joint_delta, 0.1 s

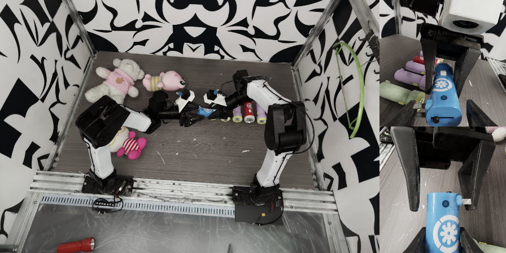R joints 15 106 78 -58 -50 -83, 309 -94 125, -15 75 -64, 98 17 -3, 36. L joints -35 107 43 54 43 -6, 304 -50 135, 19 -97 -15, -95 -22 22, 58. Camera -186 -24 918, 47 1 -88, 7 -100 2

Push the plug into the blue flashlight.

R500500500505504502482 L498491493501488497460
